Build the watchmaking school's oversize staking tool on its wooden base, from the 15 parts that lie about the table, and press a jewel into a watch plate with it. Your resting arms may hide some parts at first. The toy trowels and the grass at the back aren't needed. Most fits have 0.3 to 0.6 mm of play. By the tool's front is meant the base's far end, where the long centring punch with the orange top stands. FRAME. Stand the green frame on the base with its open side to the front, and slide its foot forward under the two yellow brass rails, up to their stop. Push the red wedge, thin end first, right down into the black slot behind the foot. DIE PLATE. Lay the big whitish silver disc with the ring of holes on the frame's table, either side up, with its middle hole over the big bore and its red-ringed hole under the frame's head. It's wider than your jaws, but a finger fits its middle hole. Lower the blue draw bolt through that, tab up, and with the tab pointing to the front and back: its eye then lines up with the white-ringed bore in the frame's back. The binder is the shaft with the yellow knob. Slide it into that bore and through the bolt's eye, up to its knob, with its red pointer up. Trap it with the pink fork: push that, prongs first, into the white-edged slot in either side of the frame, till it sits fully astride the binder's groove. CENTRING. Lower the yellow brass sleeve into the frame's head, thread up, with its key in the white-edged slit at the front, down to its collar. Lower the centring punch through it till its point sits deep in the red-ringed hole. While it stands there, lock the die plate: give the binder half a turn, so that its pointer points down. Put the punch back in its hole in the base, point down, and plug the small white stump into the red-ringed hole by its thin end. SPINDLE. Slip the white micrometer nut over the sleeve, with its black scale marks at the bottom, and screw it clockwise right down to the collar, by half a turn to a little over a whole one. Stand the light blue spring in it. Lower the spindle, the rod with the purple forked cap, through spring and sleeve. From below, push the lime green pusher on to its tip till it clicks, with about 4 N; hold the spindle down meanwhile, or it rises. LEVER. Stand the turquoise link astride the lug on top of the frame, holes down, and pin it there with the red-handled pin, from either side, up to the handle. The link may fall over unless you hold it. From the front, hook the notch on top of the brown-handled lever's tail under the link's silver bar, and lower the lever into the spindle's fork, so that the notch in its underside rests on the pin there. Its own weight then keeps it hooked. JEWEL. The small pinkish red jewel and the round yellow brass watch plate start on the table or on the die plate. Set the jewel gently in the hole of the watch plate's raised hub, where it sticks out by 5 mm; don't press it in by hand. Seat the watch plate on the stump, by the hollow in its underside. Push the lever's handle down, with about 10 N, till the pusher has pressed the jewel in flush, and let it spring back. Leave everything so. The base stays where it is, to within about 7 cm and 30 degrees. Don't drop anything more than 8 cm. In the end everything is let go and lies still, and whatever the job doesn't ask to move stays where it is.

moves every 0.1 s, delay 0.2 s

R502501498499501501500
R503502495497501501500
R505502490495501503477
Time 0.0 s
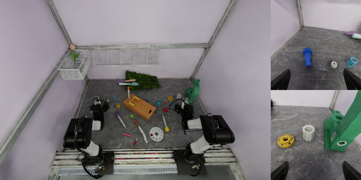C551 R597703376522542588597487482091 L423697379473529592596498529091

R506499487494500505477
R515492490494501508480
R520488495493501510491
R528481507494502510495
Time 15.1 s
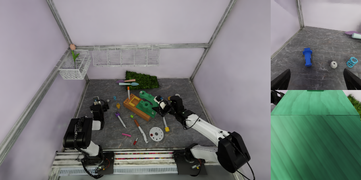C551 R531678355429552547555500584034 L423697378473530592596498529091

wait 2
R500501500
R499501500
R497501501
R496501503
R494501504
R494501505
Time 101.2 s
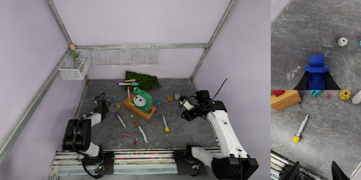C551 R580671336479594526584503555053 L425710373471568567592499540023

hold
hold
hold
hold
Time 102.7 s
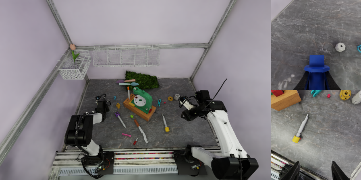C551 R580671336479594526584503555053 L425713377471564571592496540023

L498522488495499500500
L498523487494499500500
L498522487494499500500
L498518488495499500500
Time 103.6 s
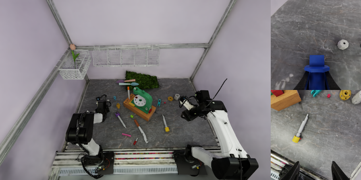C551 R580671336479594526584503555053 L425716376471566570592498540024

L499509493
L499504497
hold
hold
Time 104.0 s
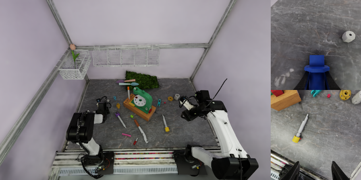C551 R580671336479594526584503555053 L425719374471568568592499540024

L499500499500499500526
L499501499500499500526
L499501499500500500515
hold
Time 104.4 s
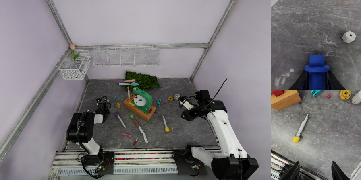C551 R580671336479594526584503555053 L425719374471568568591498541048

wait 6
L502500496498500500500
R501500500 L502500492497500500500
L504496485496500500500
L506491479495500500500
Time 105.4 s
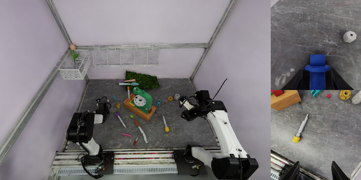C551 R580671336479594526584503555053 L425719373471568568591499541048

L509483475496500500500
L508479472496499500500
L508481470492499499500
L507485469488500497500
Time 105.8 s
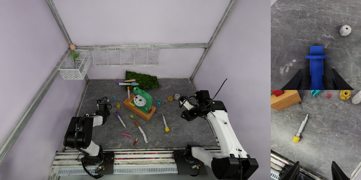C551 R580671336479594526584503555053 L428715368473569567592499539048

L502488478481500494508
L498486490478500492508
L497484502476500489511
L495489502473499488507
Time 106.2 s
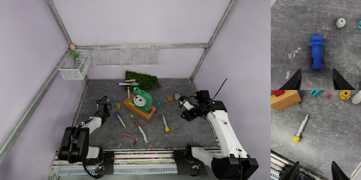C551 R580671336479594526584503555053 L430708365476578558592499538057

L497501498470500488500
L499506495469501488500
L499510494471501488500
L498510493474501490500
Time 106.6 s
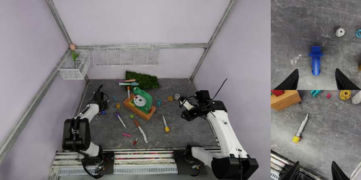C551 R580671336479594526584503555053 L427706370483590541591499541062

L499508492478501491500
L500504492484502494500
L500500494489502496500
L499498496493501497500
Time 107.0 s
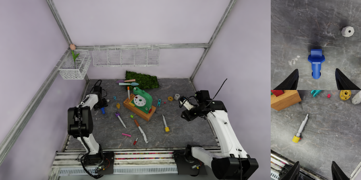C551 R580671336479594526584503555053 L426710373491597522591499541062

L498497499495500498500
L497497501495500498500
L496497502496500498500
L497497500496500498500
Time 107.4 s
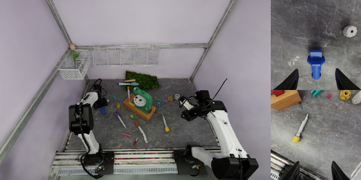C551 R580671336479594526584503555053 L426710374492598519591499541062

L498497497496500499500
L500496495496501499500
L500496495497501499500
L500496495497501499500
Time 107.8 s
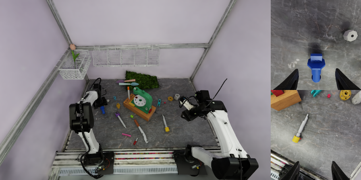C551 R580671336479594526584503555053 L425710375492598518591499542062

L500496496497501499500
L500496496
L499498497
L499500497
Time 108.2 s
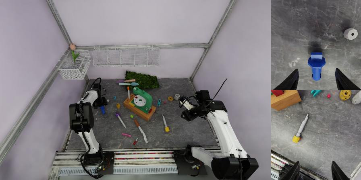C551 R580671336479594526583503555053 L425709374493598517591500541062

hold
hold
hold
hold
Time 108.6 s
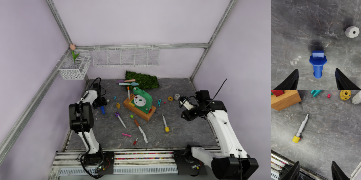C551 R580671336479594526583503555053 L425709373493599515591500541062

L502506504500499499500
L504511507
L502516508
L501516509
L500510509503499500500
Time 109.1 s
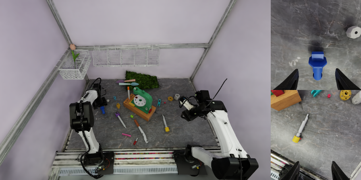C551 R580671336479594526583503555053 L425712373494599513591500541062

L500509507504499500500
L500509504503499500500
L501512501
L501514498
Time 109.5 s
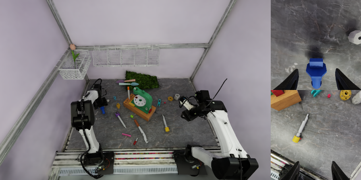C551 R580671336479594526583503555053 L425714376494599515591499541062

L501515496499498500500
L501515495498498500500
L501512495
L501509495
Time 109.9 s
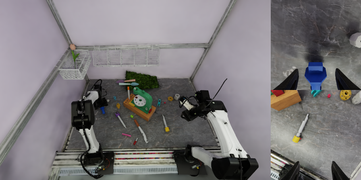C551 R580671336479594526583503555053 L425717376494599515591500541062

L501507496
L501507496
L501507496
L501507496
L501505496
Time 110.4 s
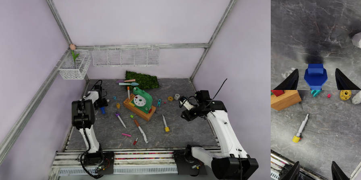C551 R580671336479594526583503555053 L425718375494599514591500541062

L501503499
hold
L501500500500500500494
L501500500500501500494
